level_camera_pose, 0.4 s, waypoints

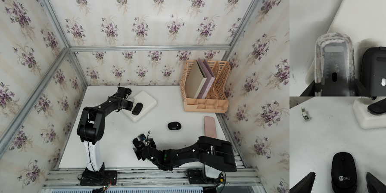R -27 827 299, -56 54 63, 77 6 64, 84. L -126 821 595, 19 85 49, 94 -1 -34, 56. Camera 895, 0 77 64, 100 0 0
R493707325444554563577506564084 L469705399519585549594499466056

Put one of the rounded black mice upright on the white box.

R494708326447554565578501562084 L467708397517587546594500466039
